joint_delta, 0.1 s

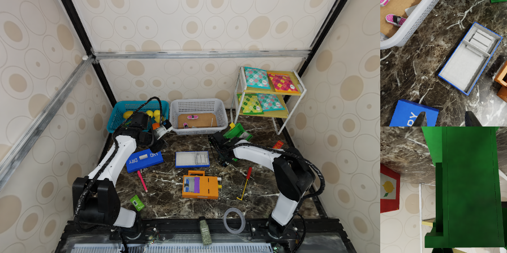R joints 38 104 69 -42 57 -105, 368 -204 125, 60 -60 -54, 71 71 0, 1. L joints -7 83 69 -47 28 40, 341 186 189, 37 -51 -78, -81 -59 1, 37. Camera -122 65 875, 64 0 -77, 0 -100 0

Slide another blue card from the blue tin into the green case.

R501501500497496505515 L500500500500500500501
